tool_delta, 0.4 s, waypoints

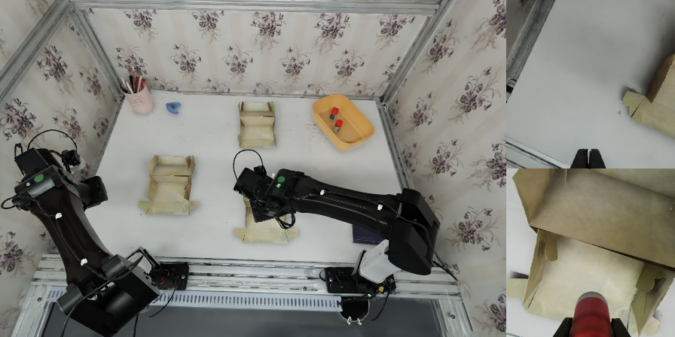R 45 731 293, -6 97 24, 96 -1 27, 25. L -421 654 300, -17 92 37, 91 0 41, 0. Camera 832, 1 86 51, 100 -1 0

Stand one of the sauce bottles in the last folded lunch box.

R502501506500501501496 L500500500500500500500
